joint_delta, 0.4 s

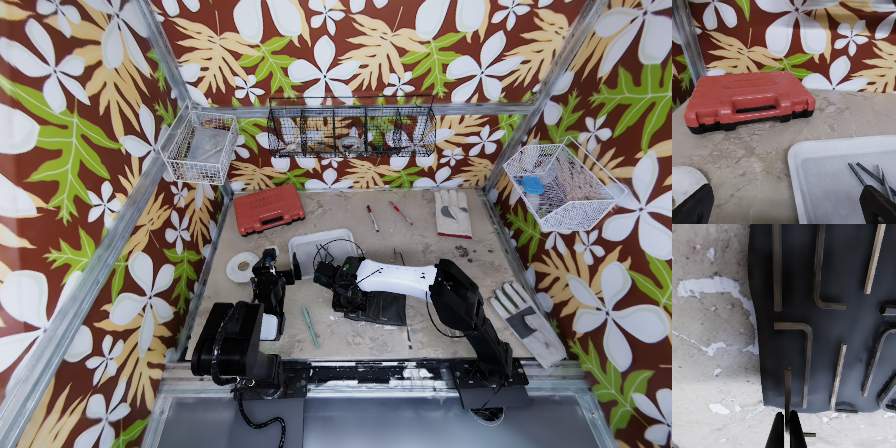R joints 62 127 101 -64 -1 72, 194 70 37, -1 -2 -100, -18 -98 2, 2. L joints -5 85 8 67 -6 -3, 345 290 125, 98 1 -18, 2 -100 3, 94. Camera -118 114 892, 61 -1 -79, -5 -100 -2

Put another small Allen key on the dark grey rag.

R501491513507499501498
